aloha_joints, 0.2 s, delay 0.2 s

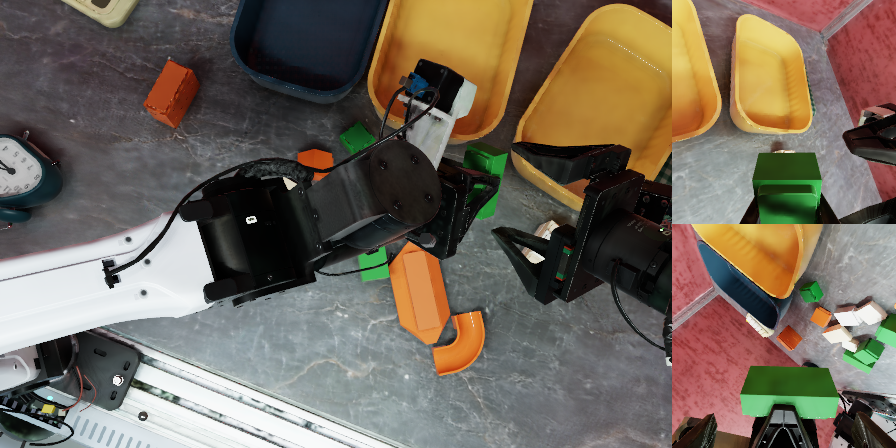R joints 17 82 67 -36 -40 89, 315 -98 213, 28 74 -61, -74 -24 -63, 79. L joints -50 92 65 -3 -4 -48, 318 -60 195, 60 -62 -52, -25 -75 61, 31. Camera 154 22 743, 14 4 -99, 36 -93 2
[-0.869, 1.614, 1.133, -0.055, -0.062, -0.838, 0.32, 0.289, 1.423, 1.161, -0.633, -0.696, 1.560, 0.83]

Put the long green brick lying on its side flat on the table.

[-0.943, 1.647, 1.160, -0.277, -0.053, -0.664, 0.00, 0.181, 1.394, 0.992, -0.281, -0.826, 0.993, 0.84]
